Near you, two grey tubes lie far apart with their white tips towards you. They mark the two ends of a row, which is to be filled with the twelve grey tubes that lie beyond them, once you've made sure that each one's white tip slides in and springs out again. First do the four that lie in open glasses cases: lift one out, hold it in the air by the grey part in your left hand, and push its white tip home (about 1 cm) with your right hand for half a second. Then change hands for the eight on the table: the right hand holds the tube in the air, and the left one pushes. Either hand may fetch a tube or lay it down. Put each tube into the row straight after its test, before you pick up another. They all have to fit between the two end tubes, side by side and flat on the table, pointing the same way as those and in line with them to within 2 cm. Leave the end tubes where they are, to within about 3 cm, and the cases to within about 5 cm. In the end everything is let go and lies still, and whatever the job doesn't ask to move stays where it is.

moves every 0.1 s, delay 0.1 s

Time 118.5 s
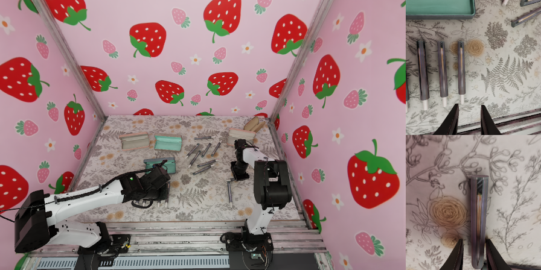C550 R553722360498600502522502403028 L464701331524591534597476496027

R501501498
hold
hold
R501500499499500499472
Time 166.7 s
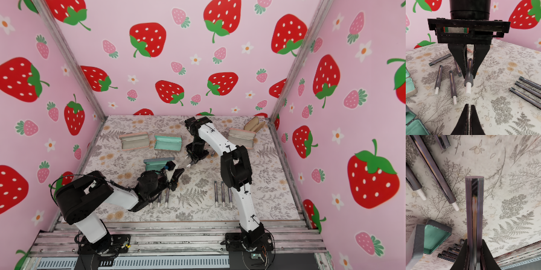C550 R497701372486598487569500428014 L484697358571520567569501427003

R501497498 L501498501
R501497500 L500497501
R501497500 L500498501
R501497500 L501498500
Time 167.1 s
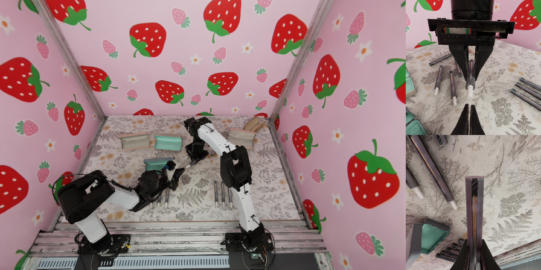C550 R497701371486598486569500428014 L485697359571520568569500428003

R501497500
R501497500
R501497500
R501497500
R501497500
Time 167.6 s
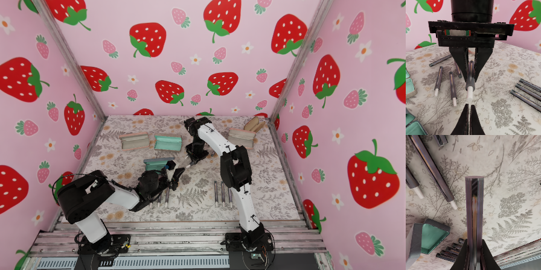C550 R497701371486598486569500428014 L485696359571519568569500428003

hold
hold
hold
hold
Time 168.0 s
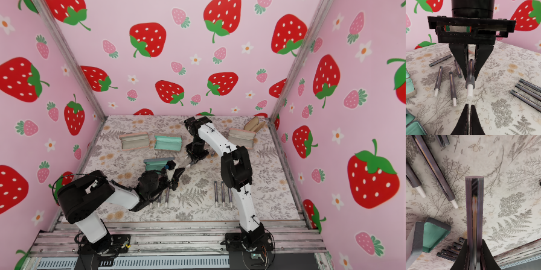C550 R497700371486598487569501428014 L485696359571519568569500428003

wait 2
L501501502
L503501505
L505502506
L505503507
L504504506
L504505506
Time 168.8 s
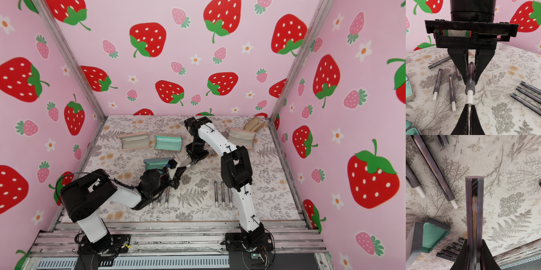C550 R497700371486598487569500428014 L487696360571518568569500428003

L507506509
L509507511
L510506511
R497500497 L509505510
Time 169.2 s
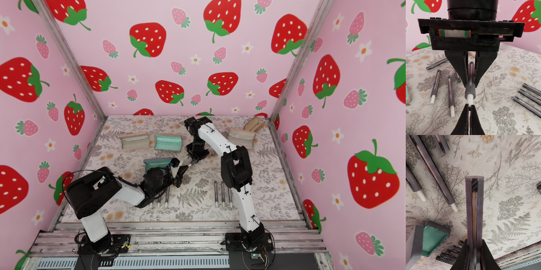C550 R498700372489599489569500428014 L489697363571518568569500428003

R495500496498500502490 L507504509
R493500494497499503490 L507505508
R493500494497499503490 L507505508
R492499493497499503490 L507505509
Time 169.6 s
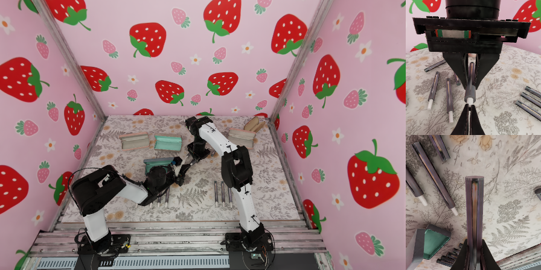C550 R500700374490599490569500427014 L492698365571518568569500428003

R490500491497499503490 L506505508
R489499490496498504490 L505504506
R487499488495498505490 L503504505
R486498488495498505490 L503503504
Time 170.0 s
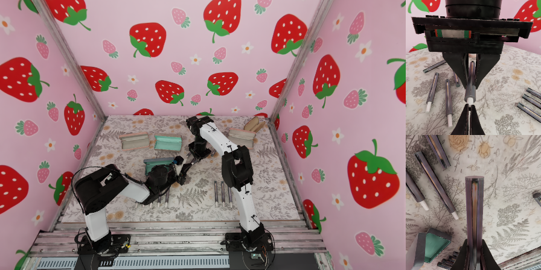C550 R501700375491599492568500427014 L493698366571518568569500428003

R486498488495498505490 L502503504
R486498488495498505490 L502503504
R486498488495498505490 L502503504
R486498488495498505490 L503503504
R486498488495498505490 L503503504
R486498488495498505490 L502503504
R486498488495498505490 L502503504
R486498488495498505490 L502503504
R486498488495498505490 L502503504
R486498488495498505490 L502503504
R486498488495498505490 L492501494
R486498488495498505490 L481498483
R486498488495498505490 L472496474
R490499491497498503490 L476497478
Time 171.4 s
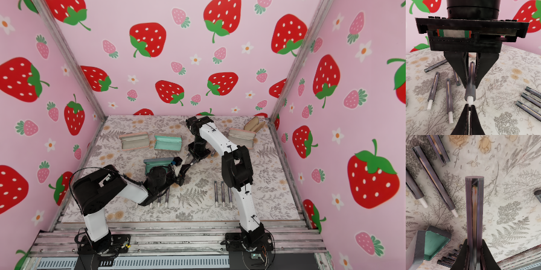C550 R499700373489599489569500427014 L490697364571518568569500428003

R498500498 L485500487
R505501505 L492502494
R508501507502501498490 L493502494
R508501507502501498490 L492502494
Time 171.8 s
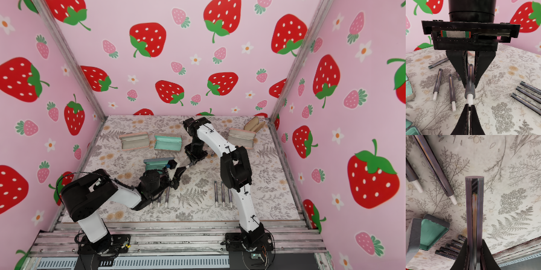C550 R495700370485598486570500429014 L486696360571518568569500428003

R507501507502501498490 L492502494
R513505495504494497490 L492502494
R518509484507486496490 L492501493
R523511475508480496490 L492500493
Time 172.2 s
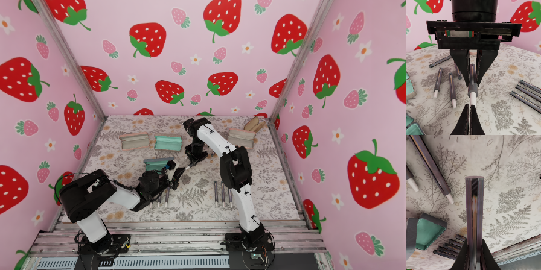C550 R498702365487597482573497432014 L485696359571518568569500428003

R522508477512477498490 L492500493
R518507482515474499490 L492501493
R518510482515473499490 L492501493
R518512483515473499490 L492501493
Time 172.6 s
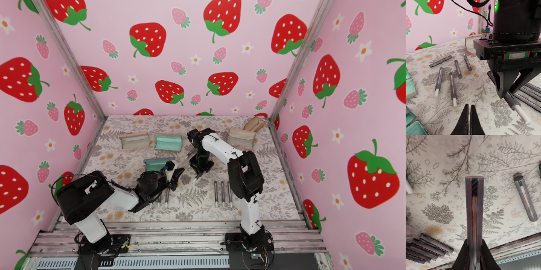C550 R504704354491598482585498447014 L484696358571518568569500428003

R519513483515474499490 L492501493
R519513483515474498490 L492502493
R518514484515474498490 L492503493
R516517486514474498490 L492503493
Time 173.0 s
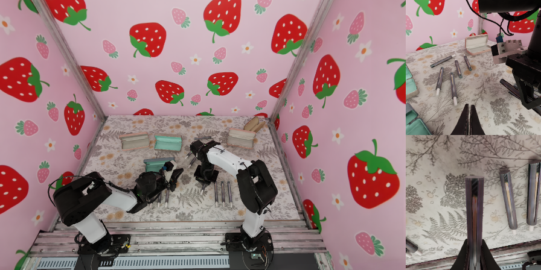C550 R510707342495599487595501470014 L483695357571517568569500428003

R515519490513476498490 L492503494
R511517497512481499490 L493503494
R506518505511486499490 L493503495
R502518511511491500490 L493504495
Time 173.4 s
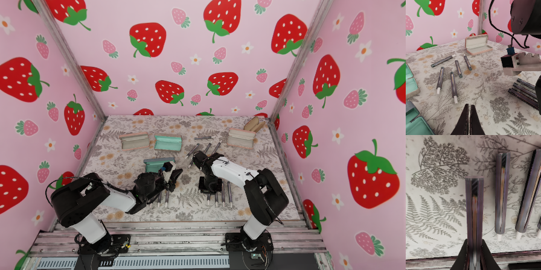C550 R515713334498600492600501492014 L482695356571517568569500428003

R500518512510493500490 L494504495
R501517511509495499490 L494504495
R500515511508496499490 L494504495
R501514511508497499490 L494503495
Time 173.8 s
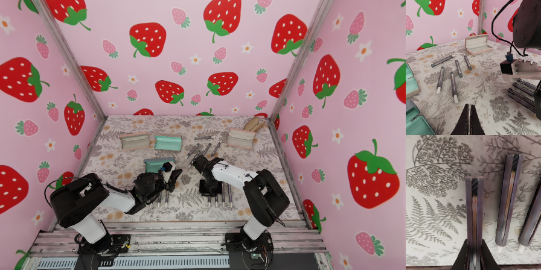C550 R515717334498600494600502497014 L482695356571517568569500428003

R502514510507497499490 L495503497
R503515509506497498490 L497502498
R503515508506497498490 L498503499
R503513509506498497490 L499502499
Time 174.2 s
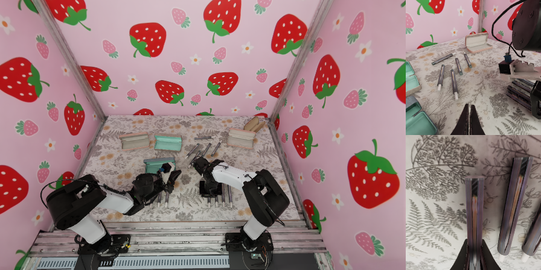C550 R515719334497600496600503499014 L481695355571519568569500428003

R503511508505498497490
R503509508505499497490
R503508508505499497490
R504508507504499497490
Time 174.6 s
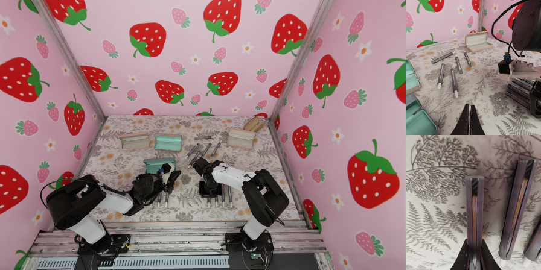C550 R515720334497600497600503500014 L481696354571519568569500428003

R504508507504499497490
R503507506503499497490
R502505504503500498490
R501502503
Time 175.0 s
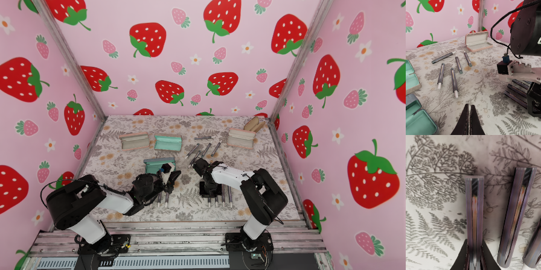C550 R516722336499600499600501501014 L481696354571519568569500428003

hold
hold
hold
hold
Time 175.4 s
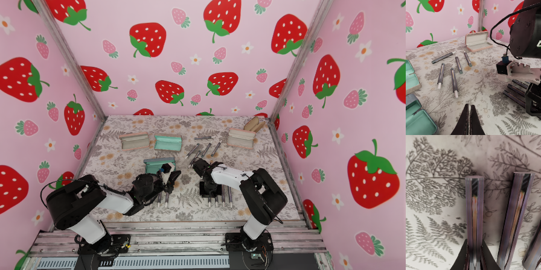C550 R516722336500600501600500501014 L481696354571519568569500428003

hold
R500499499499500501514
R500499499499500501510
R500499499499500501508
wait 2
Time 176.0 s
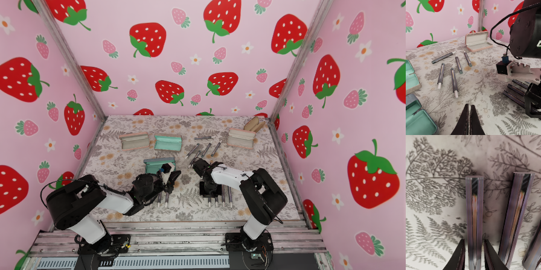C550 R516722336500600501600500501024 L481696354571519568569500428003

hold
hold
hold
hold
hold
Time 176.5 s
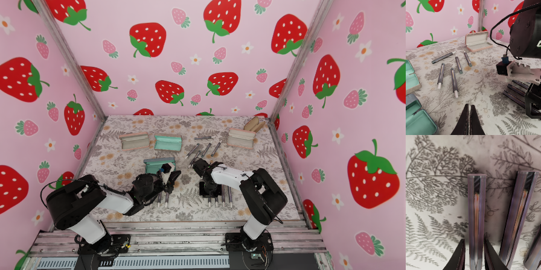C550 R516722336499600500600501502024 L481696354571519568569500428003

R500480501507499505500
R499462502513499510500
R499452510514491508500
R500454519511484502500
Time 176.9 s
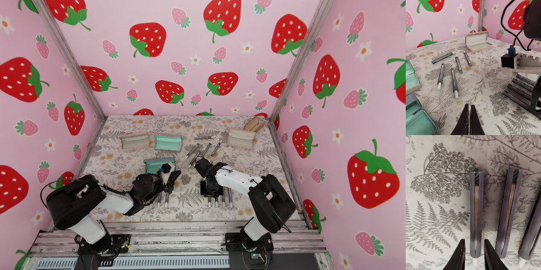C550 R515712336490599511599510504024 L481696354571519568569500428003

R501472531507478496500
R503481542507476493500
R504492533505481494500
R503497535506480493500
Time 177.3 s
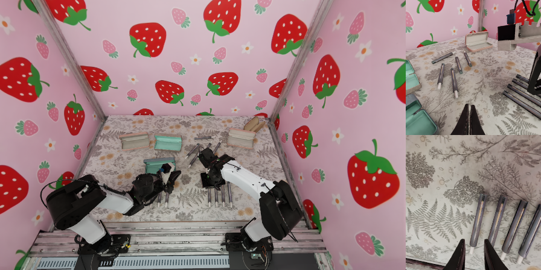C550 R515705344489598515597508522024 L481696354571519568569500428003

R502498540507478494500
R501498537507482495500
R500498543508481496500
R499498547509478496500
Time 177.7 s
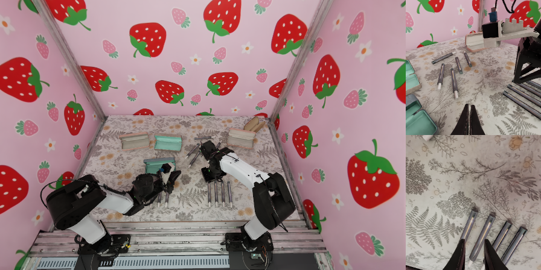C550 R517705352492598515592502539024 L481696354571519568569500428003

R497498542508482497500
R497498546509480498500
R497497547509478497500
R497497542508482498500
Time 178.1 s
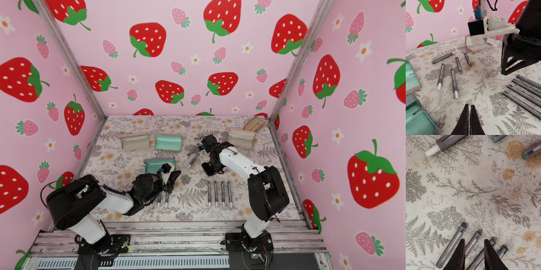C550 R518704362492598519583496556024 L481696354571519568569500428003

R496498546509481498500
R497499547509478497500
R496499541508482498500
R496499545508481499500
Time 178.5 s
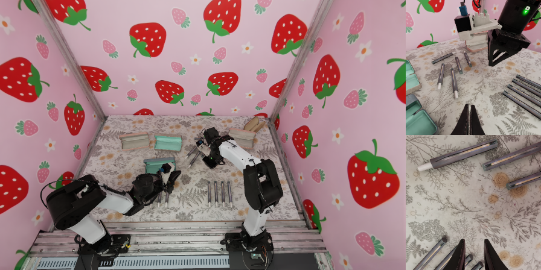C550 R519704375491597524570489571024 L481696354571519568569500428003

R496499546508479498500
R495499541507482499500
R496501542507481499500
R496501544507478498500
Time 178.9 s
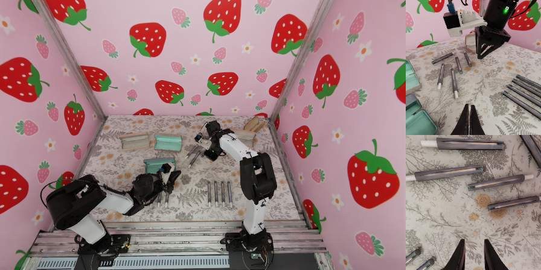C550 R519703385490596527558484580024 L481696354571519568569500428003

R495501539506482499500
R497502541506481499500
R497502541506478498500
R496502536506482499500
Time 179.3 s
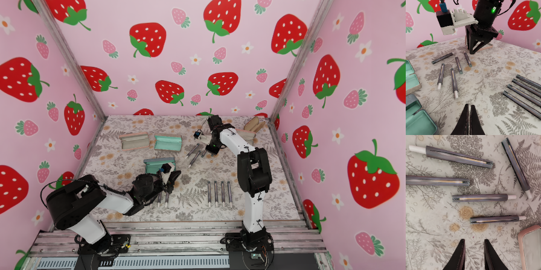C550 R519703395487594530541478588024 L481696354571519568569500428003

R497503538506481498500
R497504539505478498500
R496504537505482499500
R498506534504482499500
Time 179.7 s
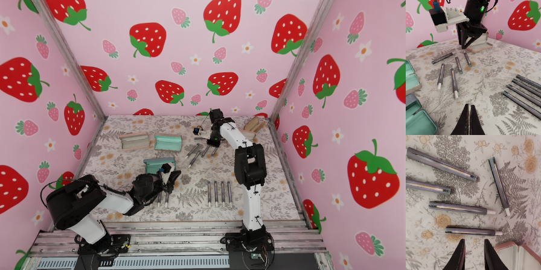C550 R519702407483593533524471593024 L481696354571519568569500428003

R499508527503483498500
R497507530503483499500
R498508524502487499500
R498512518501488499500
